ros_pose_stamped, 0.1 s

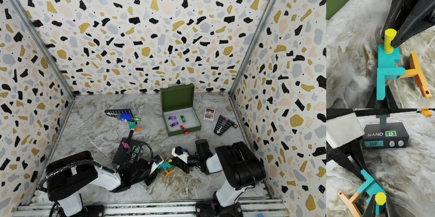R 220 -108 45, 16 90 -40, 98 -21 -8, 14. L 193 -33 17, 43 -64 -63, -83 -55 0, 9. Camera -119 -55 884, 64 -2 -77, -3 -100 0
right_pose: {position: {x: 0.2202, y: -0.1082, z: 0.0451}, orientation: {x: -0.663, y: -0.510, z: -0.405, w: 0.370}}
right_gripper: {position: 0.0139}
left_pose: {position: {x: 0.1925, y: -0.0328, z: 0.0169}, orientation: {x: 0.796, y: -0.428, z: 0.378, w: 0.200}}
left_gripper: {position: 0.0091}

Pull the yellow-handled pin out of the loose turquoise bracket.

right_pose: {position: {x: 0.2200, y: -0.1080, z: 0.0451}, orientation: {x: -0.663, y: -0.510, z: -0.404, w: 0.370}}
right_gripper: {position: 0.0000}
left_pose: {position: {x: 0.1928, y: -0.0327, z: 0.0170}, orientation: {x: 0.796, y: -0.427, z: 0.378, w: 0.200}}
left_gripper: {position: 0.0000}
